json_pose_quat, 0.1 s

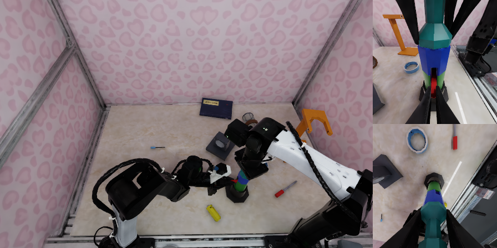R 211 -135 199, 3 -7 -100, -92 -39 0, 44. L 211 -91 115, 0 -98 -21, -100 0 1, 10. Camera -108 85 871, 63 -1 -78, -1 -100 0
{"right": {"position": [0.211, -0.135, 0.199], "rotation": [0.023, 0.832, -0.553, 0.033], "gripper": 0.044}, "left": {"position": [0.211, -0.091, 0.115], "rotation": [0.446, 0.554, -0.548, 0.442], "gripper": 0.010}}

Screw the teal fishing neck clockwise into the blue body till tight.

{"right": {"position": [0.213, -0.132, 0.199], "rotation": [0.024, 0.815, -0.579, 0.032], "gripper": 0.000}, "left": {"gripper": 0.000}}
